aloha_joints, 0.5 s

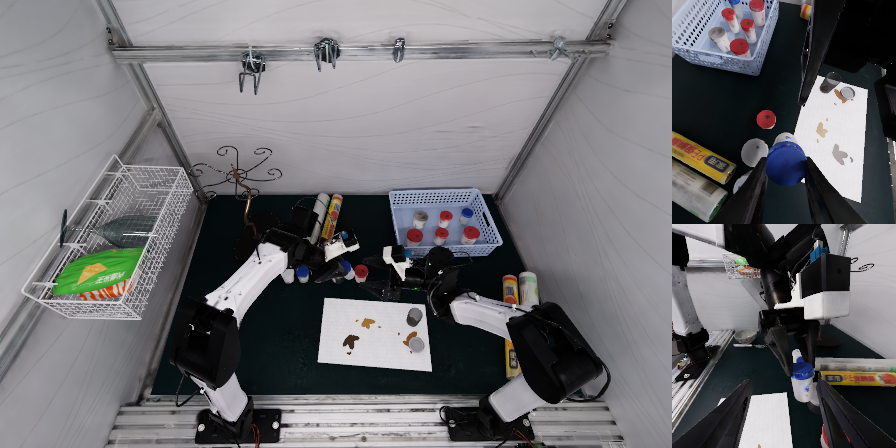R joints 24 94 42 46 -56 -4, 311 -13 201, 17 98 -6, 98 -17 -3, 65. L joints -24 100 83 -44 35 44, 347 50 170, 13 -68 -72, -98 -22 3, 38. Camera -83 62 905, 62 0 -78, -1 -100 -1
[-0.419, 1.738, 1.448, -0.774, 0.606, 0.772, 0.41, 0.412, 1.639, 0.727, 0.802, -0.980, -0.072, 0.70]

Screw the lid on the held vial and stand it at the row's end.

[-0.678, 2.308, 2.228, -1.053, 0.267, 0.663, 0.34, 0.365, 1.074, 0.762, -0.576, -0.322, -0.101, 0.71]
